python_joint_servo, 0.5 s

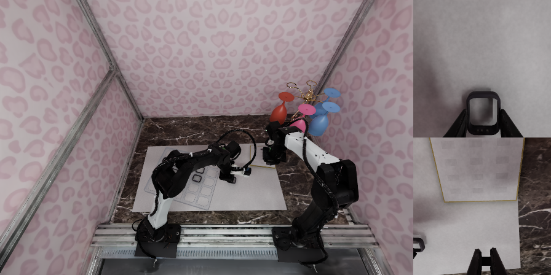R joints 14 99 78 -66 -2 22, 315 -222 108, 3 4 -100, -14 -99 -4, 12. L joints -46 120 85 -46 16 53, 262 -36 33, -10 -31 -95, -98 19 4, 37. Camera -117 36 887, 60 6 -79, 4 -100 -5
right.servo_j([0.238, 1.730, 1.359, -1.145, -0.029, 0.389])
right.gripper.move(0.012)
left.servo_j([-0.801, 2.088, 1.492, -0.802, 0.280, 0.931])
left.gripper.move(0.037)

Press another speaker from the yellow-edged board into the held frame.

right.servo_j([0.214, 1.747, 1.425, -1.248, -0.087, 0.355])
right.gripper.move(0.000)
left.servo_j([-0.805, 2.107, 1.483, -0.745, 0.272, 0.919])
left.gripper.move(0.033)
